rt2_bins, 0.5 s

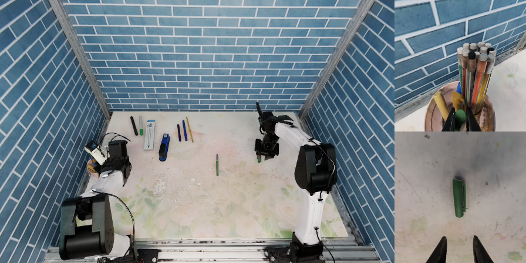R 410 -254 60, 0 0 -100, -26 -97 0, 29. L 339 471 139, 43 77 -46, 87 -50 -2, 12. Camera -120 73 888, 64 -2 -77, -1 -100 1

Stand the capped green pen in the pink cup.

0 128 127 127 128 128 127 172 128 128 128 128 129 129 255
